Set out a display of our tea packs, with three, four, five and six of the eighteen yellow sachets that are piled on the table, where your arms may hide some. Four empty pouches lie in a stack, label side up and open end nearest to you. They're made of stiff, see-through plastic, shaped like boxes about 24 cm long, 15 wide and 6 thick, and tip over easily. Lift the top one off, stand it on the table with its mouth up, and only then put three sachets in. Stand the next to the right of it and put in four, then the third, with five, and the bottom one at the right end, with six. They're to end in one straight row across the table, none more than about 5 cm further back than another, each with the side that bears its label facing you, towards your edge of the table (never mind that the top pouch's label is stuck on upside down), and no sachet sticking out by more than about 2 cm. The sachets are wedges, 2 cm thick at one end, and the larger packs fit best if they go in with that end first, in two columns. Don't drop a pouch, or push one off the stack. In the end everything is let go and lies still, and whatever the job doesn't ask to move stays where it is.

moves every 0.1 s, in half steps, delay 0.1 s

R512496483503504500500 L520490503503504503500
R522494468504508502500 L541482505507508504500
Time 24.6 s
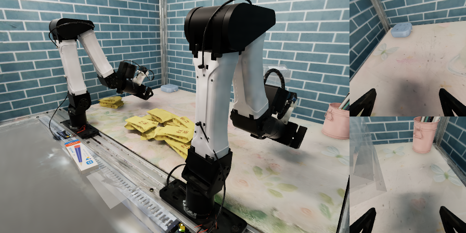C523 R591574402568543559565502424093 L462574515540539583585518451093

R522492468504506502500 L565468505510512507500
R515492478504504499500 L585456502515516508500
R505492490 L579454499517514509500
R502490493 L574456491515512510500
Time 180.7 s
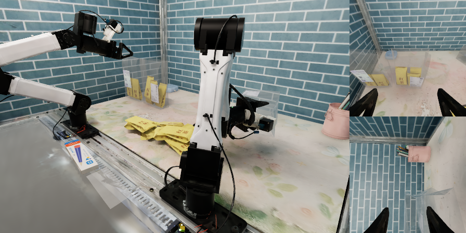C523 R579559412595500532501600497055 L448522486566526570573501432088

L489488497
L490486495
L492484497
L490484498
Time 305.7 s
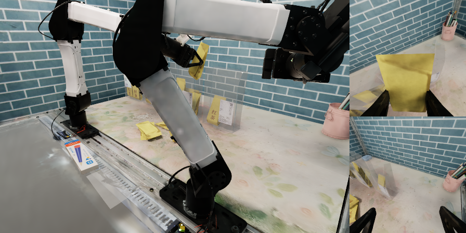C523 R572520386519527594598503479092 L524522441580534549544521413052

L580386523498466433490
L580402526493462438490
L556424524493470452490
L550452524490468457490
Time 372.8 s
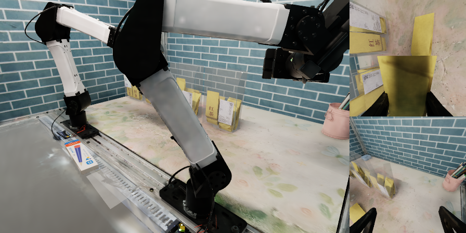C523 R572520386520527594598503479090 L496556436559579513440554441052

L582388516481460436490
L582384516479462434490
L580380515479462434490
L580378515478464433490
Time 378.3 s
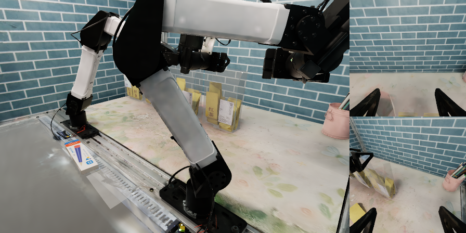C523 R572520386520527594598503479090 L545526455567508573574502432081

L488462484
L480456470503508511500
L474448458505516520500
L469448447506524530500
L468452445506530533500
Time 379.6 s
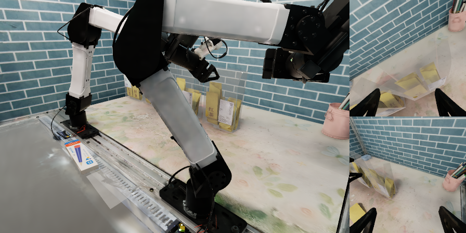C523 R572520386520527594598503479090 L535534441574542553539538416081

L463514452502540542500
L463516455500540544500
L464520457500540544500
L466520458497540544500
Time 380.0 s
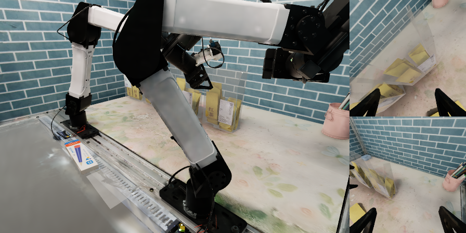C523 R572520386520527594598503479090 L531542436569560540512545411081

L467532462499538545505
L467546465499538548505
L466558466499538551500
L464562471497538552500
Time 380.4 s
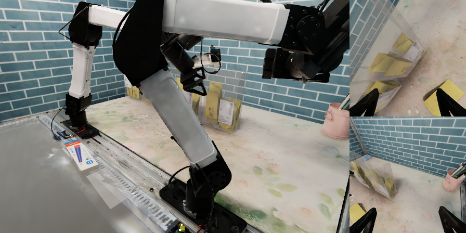C523 R572520386520527594598503479090 L528546431562572530491544411086

L463558475497538552500
L462554478496538551500
L461554476497540549500
L458556476497540549500
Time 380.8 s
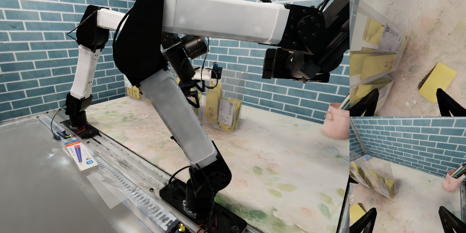C523 R572520386520527594598503479090 L524557428547586520467538414086

L458556476497540549500
L458554476497540549500
L458554479496540548500
L455554482496540548500
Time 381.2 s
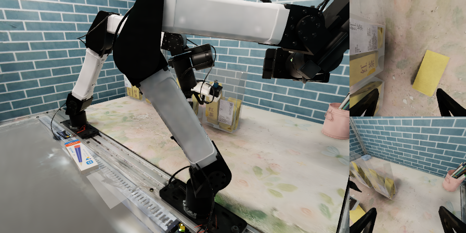C523 R572520386520527594598503479090 L521567426529595514446529421086

L454560483496540548500
L454562483496538548500
L462540486496528537500
L466536488496522531500
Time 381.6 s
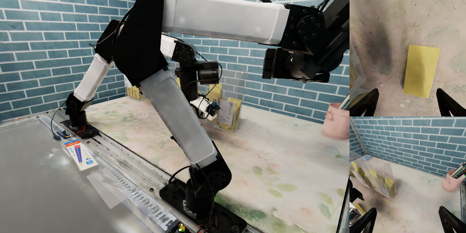C523 R572520386520527594598503479090 L518579424511599511429515431086

L472528491496516525500
L478528491497512523500
L479520492497508520500
L480516494497506517500
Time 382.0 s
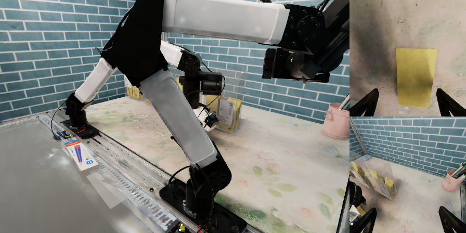C523 R572520386520527594598503479090 L516586424502599511423508436086

L482508492497504514500
L485508492495504513500
L483508494495504513500
L483504494495504513500
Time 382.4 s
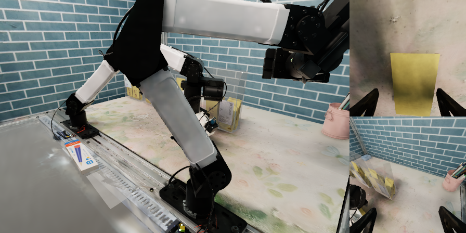C523 R572520386520527594598503479090 L516589424498599511423506437086

L483504494495504513500
L486504494497502511500
L485508495497502514500
L482504495497502511500
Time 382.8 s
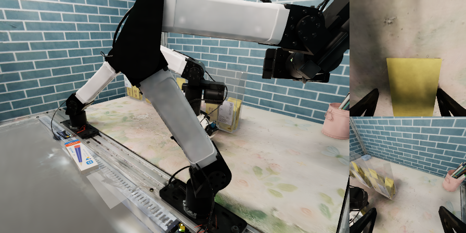C523 R572520386520527594598503479090 L516591423497599511422504437086

L482502495497502511500
L482502495495502510500
L482502495495502510500
L483502497495502510500
L482502495495502510500
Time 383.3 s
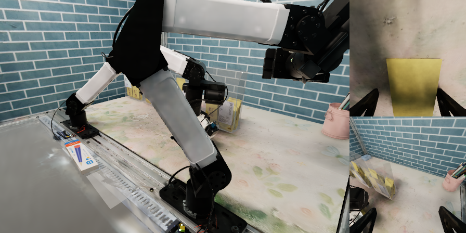C523 R572520386520527594598503479090 L516591423496599511422504437086

L483502497497502508500
L485502495500502508500
L487502498500502506500
L492500500
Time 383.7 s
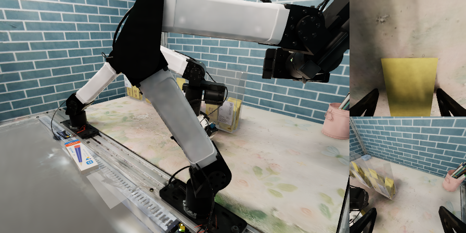C523 R572520386520527594598503479090 L515592423494599509422501438086

L496500498
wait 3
L499498501
L499494501
L499494501501500501460
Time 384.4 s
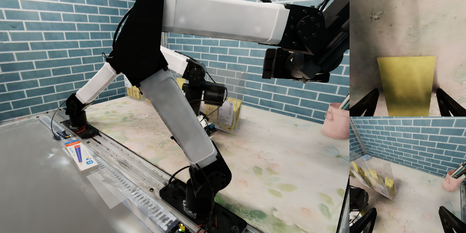C523 R572520386520527594598503479090 L514592423493599509422500438086

L500496500501500501460
L500496500500500500472
L504496499499500499487
L504496499499500499490
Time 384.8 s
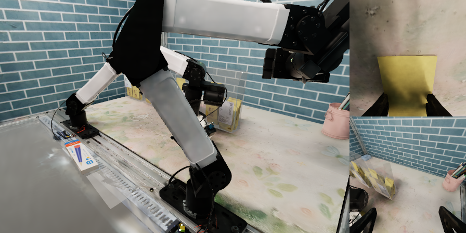C523 R572520386520527594598503479090 L513592423491599510422499438050

L504496499499500499490
L506496497500500497490
L506474497499500493490
L507452499497500489490
L513424502496494476490
L520396501497492465490
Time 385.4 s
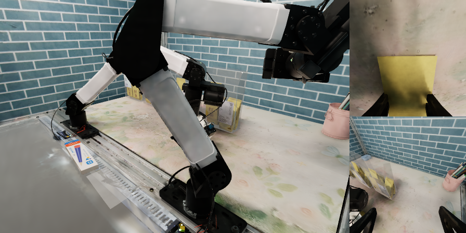C523 R572520386520527594598503479090 L513591423491599510422499438050

L530376499496484452490
L544374503496478443490
L548390507496474440490
L549404508499472441490
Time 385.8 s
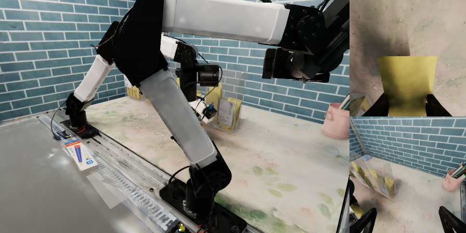C523 R572520386520527594598503479090 L515577423508599507426510434050

L552408509499470441490
L556402510498468436490
L558394509498468433490
L555390509498468433490
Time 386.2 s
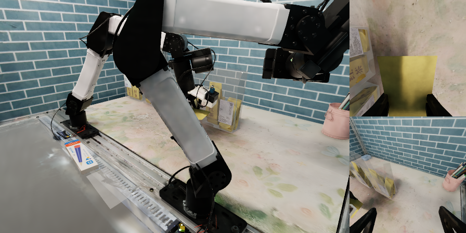C523 R572520386520527594598503479090 L519568424527596509438525426050

L556386510498468431490
L555386511498466431490
L552384514498466431490
L553378516498466428490
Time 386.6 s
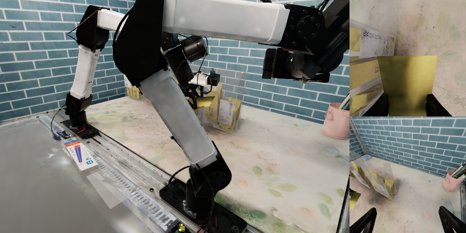C523 R572520386520527594598503479090 L524558425548587514455538419050

L550376516496468426490
L549372517496468426490
L548368518495468425490
L546364517494468423490
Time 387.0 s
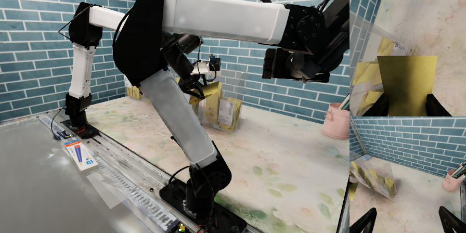C523 R572520386520527594598503479090 L530547427567571522477548415050

L542362518491470423490
L539358518489472422490
L535354519488472420490
L531350521487472419490
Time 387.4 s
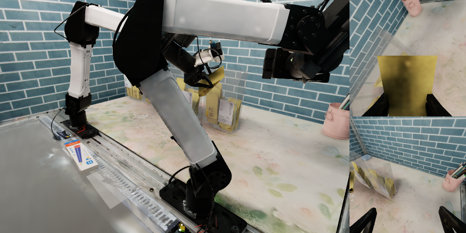C523 R572520386520527594598503479090 L534538428579555528496551414050

L525348523484472419490
L519348526483474417490
L516350532481472419490
L510350534481472419490
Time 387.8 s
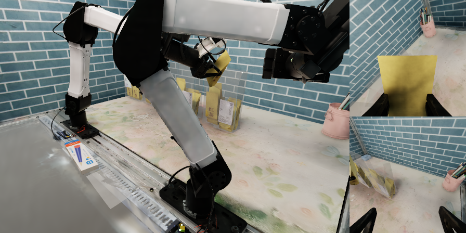C523 R572520386520527594598503479090 L540526430588531535519546413050

L510356540478468422490
L509372544477466423490
L514396547475464430490
L518412549474462434490
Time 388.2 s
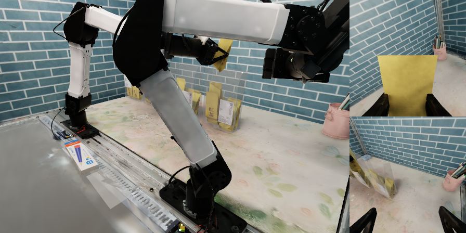C523 R572520386520527594598503479090 L543514433589510543538534414050

L520424553471458437490
L515430560468456437490
L515448566466454438490
L514466567465452442490
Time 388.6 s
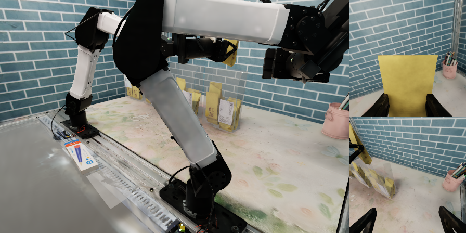C523 R572520386520527594598503479090 L550511437582497558557518420050

L507500554473460457490
L500524541480470473490
L493534531485476481490
L492524515489484486490
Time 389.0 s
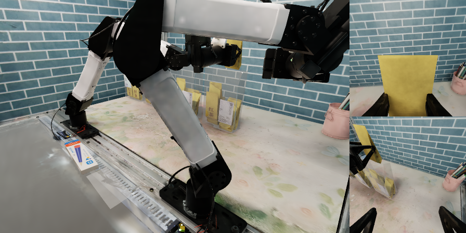C523 R572520386520527594598503479090 L555518443570495571571505430050

L494516505492490486490
L494506497493494487490
L495502494493496487490
L494498497493498487490
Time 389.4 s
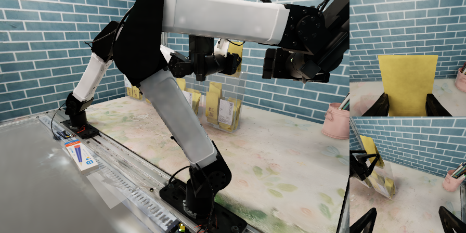C523 R572520386520527594598503479090 L555523443568496573573506432050

L496498496495498489490
L495500494495498489490
L495504494496498490490
L495506494496498490490
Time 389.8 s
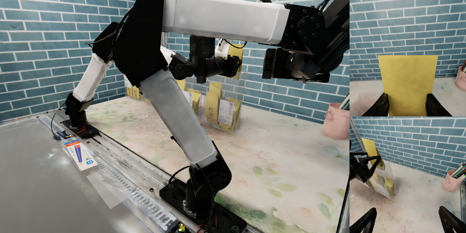C523 R572520386520527594598503479090 L556525442568497573573506432050

L495506494496498490490
L493504496496498490490
L493500498496498490490
L492496500496498490490
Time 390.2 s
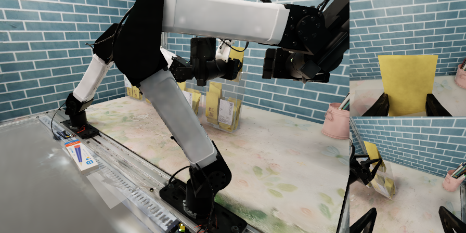C523 R572520386520527594598503479090 L556527442569497573573507432050

L492492500495498489490
L492492500495496489490
L492492500495496489490
L492492500496498490490
L494494500497498491490
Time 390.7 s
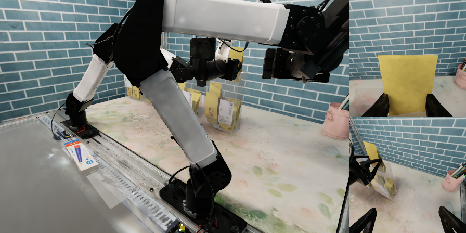C523 R572520386520527594598503479090 L556527441568497573573505432050

L496494501497498494490
L499490501
L500494500
L500494500
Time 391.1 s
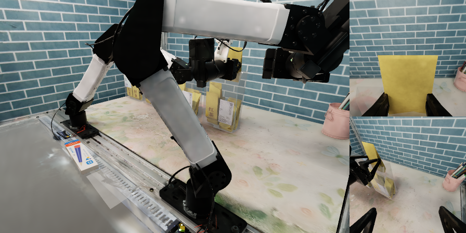C523 R572520386520527594598503479090 L555527442567496574574502433050

L500494500
L500496500
L501496499
L501494499
L501496499
L500496500
L500496500
L500496500
L500496500500500500532
L500496500500500500532
L500498500500500500521
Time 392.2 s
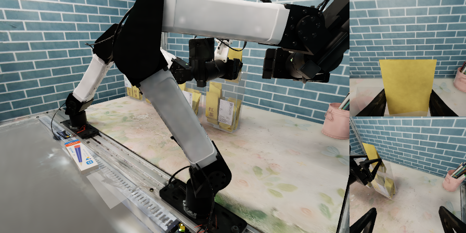C523 R572520386520527594598503479090 L555526442567496574574502433070

hold
hold
hold
L492482491
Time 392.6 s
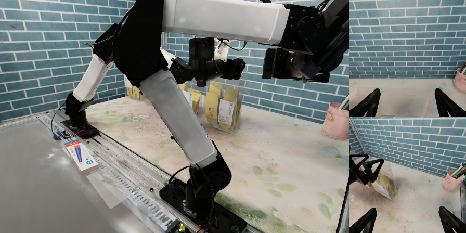C523 R572520386520527594598503479090 L555526442567496574574502433081

L485462484
L458452485500506503500
L431440491499512501500
L425440499499512499500
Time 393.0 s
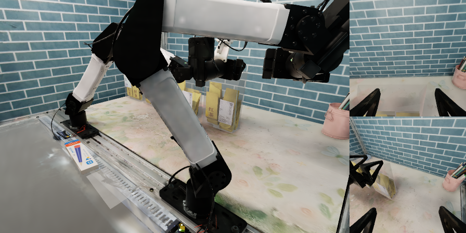C523 R572520386520527594598503479090 L551525439569498572572505431081

L421454509496514496508
L422482511496518498508
L415510512497522503500
L438504507497518500500
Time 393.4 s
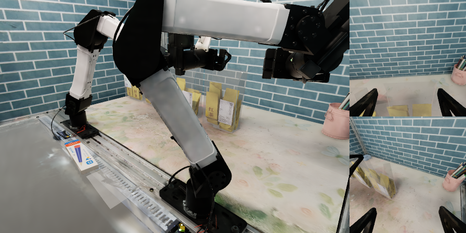C523 R572520386520527594598503479090 L539520441572499569569505428088

L438496507496520496500
L433496511496520493500
L418508515496522496500
L436496511496518493500
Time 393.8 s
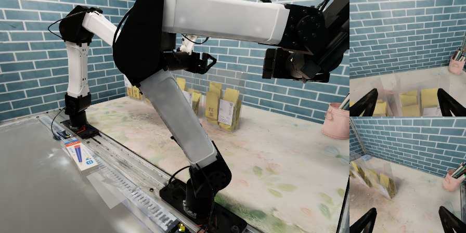C523 R572520386520527594598503479090 L528523442578502562562507422088

L437492510495518491500
L437498512495518491500
L432510515496518493500
L440506515496516493500
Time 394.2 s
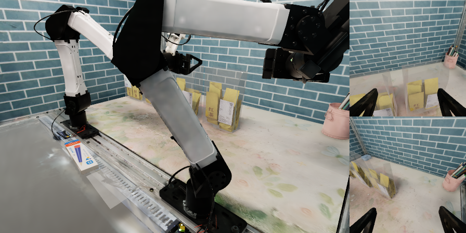C523 R572520386520527594598503479090 L516524443584503555554505416088

L462498509497512491500
L470502506497510494500
L473506506497508494500
L470510509499508496500
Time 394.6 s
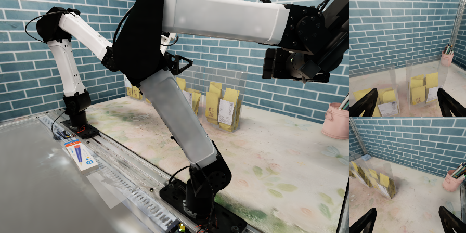C523 R572520386520527594598503479090 L511525444586502551551503414088

L473506509497506494500
L476502509497506494500
L477502508497504494500
L477502508497504494500
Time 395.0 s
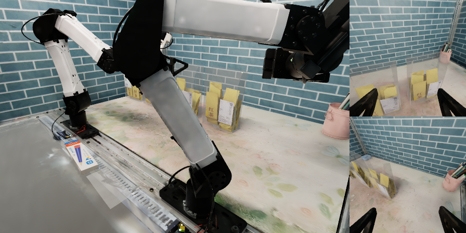C523 R572520386520527594598503479090 L507527444588502548548503412088

L477504508497504494500
L483502508497504494500
L487500507499502496500
L491496508
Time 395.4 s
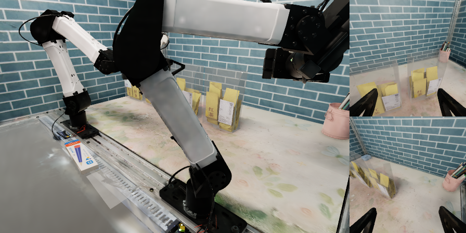C523 R572520386520527594598503479090 L505528445588503547547503412088

L493498507
L493498507
L493498507
L493496507
L496496504
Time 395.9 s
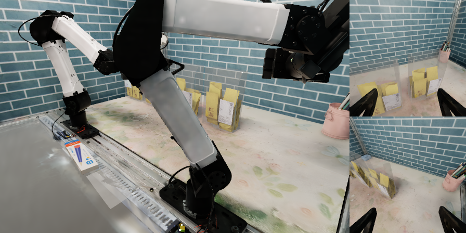C523 R572520386520527594598503479090 L505528445588502547547502412088

hold
hold
hold
hold
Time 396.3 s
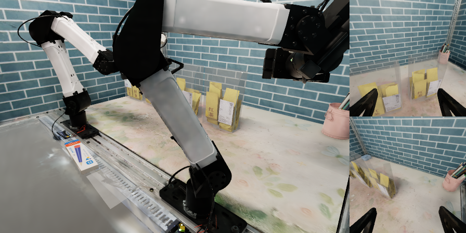C523 R572520386520527594598503479090 L504527445589501546546501411088

hold
hold
hold
hold
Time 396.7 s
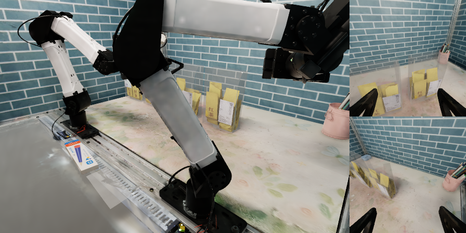C523 R572520386520527594598503479090 L504527445589501546546501411088

hold
hold
hold
hold
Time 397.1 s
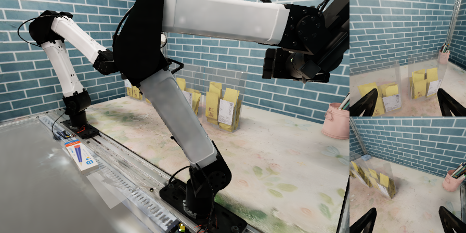C523 R572520386520527594598503479090 L504527446589501546546501411088

hold
hold
hold
hold
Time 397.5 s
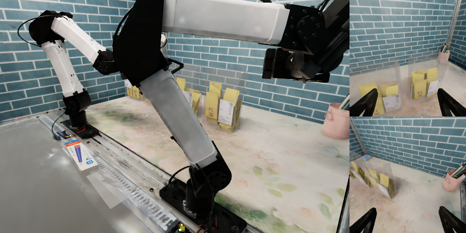C523 R572520386520527594598503479090 L504527446589501546546501411088

done
